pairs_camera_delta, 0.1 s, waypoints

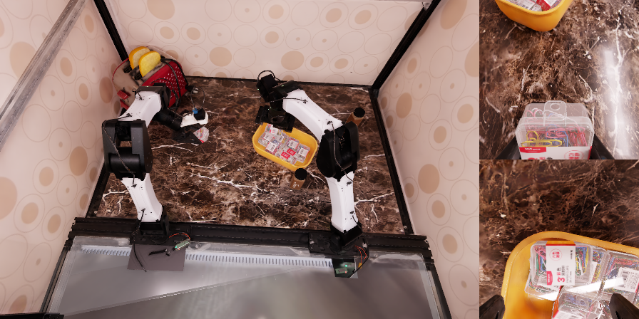R 134 -132 1004, 5 25 97, 95 28 -12, 88. L -150 -89 947, 69 38 62, -5 87 -48, 48. Camera 917, 2 -48 -88

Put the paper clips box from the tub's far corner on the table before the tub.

R: position x=+4 y=+4 z=+0 rotation rx=-0.9 ry=+0.8 rz=+0.0 grip=+1 | L: position x=+0 y=-1 z=+0 rotation rx=+0.4 ry=+0.6 rz=-0.3 grip=-14
